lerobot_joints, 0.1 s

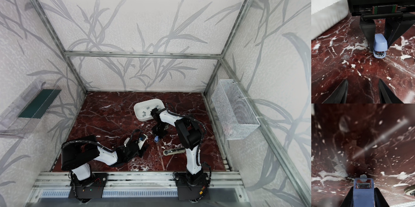R joints 31 115 76 -59 -13 69, 258 -102 24, -23 13 -96, -63 -77 5, 28. L joints -65 100 25 42 -22 -12, 213 -14 39, 66 -55 -51, -64 -77 -1, 48. Camera -130 -64 901, 63 -2 -78, -1 -100 3
{"right_j1.pos": 30.8, "right_j2.pos": 114.9, "right_j3.pos": 75.7, "right_j4.pos": -59.0, "right_j5.pos": -13.2, "right_j6.pos": 69.3, "right_grip.pos": 30, "left_j1.pos": -64.7, "left_j2.pos": 99.9, "left_j3.pos": 24.5, "left_j4.pos": 42.4, "left_j5.pos": -22.3, "left_j6.pos": -12.4, "left_grip.pos": 52}

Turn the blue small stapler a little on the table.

{"right_j1.pos": 30.7, "right_j2.pos": 114.5, "right_j3.pos": 75.5, "right_j4.pos": -56.8, "right_j5.pos": -13.9, "right_j6.pos": 70.8, "right_grip.pos": 25, "left_j1.pos": -64.7, "left_j2.pos": 99.9, "left_j3.pos": 24.5, "left_j4.pos": 42.4, "left_j5.pos": -22.3, "left_j6.pos": -12.4, "left_grip.pos": 52}
